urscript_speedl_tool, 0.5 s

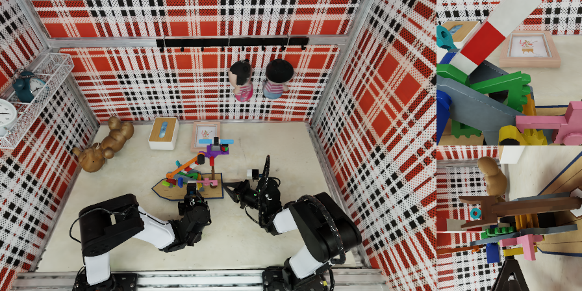R 22 757 435, -82 20 54, 17 98 -11, 0. L -97 778 431, -6 18 98, 100 3 5, 13. Camera 879, 0 77 64, 100 1 0

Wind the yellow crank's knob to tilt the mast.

speedl(in_tool([0.000, 0.000, 0.000, 0.00, 0.00, 0.00]), a=5) # right
rq_move(255) # right
speedl(in_tool([0.000, 0.010, 0.000, 0.00, 0.00, 0.00]), a=5) # left
rq_move(226) # left
